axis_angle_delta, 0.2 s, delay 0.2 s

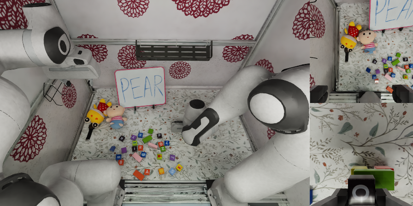R 310 -139 73, 0 0 -100, -2 -100 0, 29. L 331 374 466, 0 0 -100, 1 -100 0, 78. Camera -125 62 888, 64 -1 -77, 0 -100 0

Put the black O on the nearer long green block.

right position: 0.1 -0.2 -0.3; rotation: 0.09 0.81 -0.57 0.2; gripper: 1.9
left position: 0.0 0.0 0.0; gripper: 7.8
